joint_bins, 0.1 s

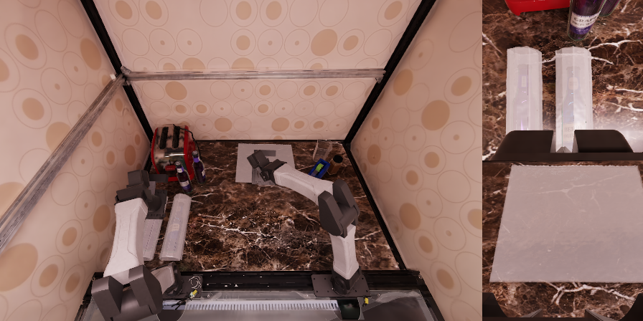R joints 38 119 94 -35 24 34, 411 -43 76, 62 -4 -78, -5 -100 1, 50. L joints 18 67 59 -61 7 17, 208 360 138, 38 -2 -93, -1 -100 2, 0. Camera -125 62 876, 64 -1 -77, -1 -100 0

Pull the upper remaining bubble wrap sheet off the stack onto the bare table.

128 128 128 128 128 128 172 127 128 128 128 128 128 0
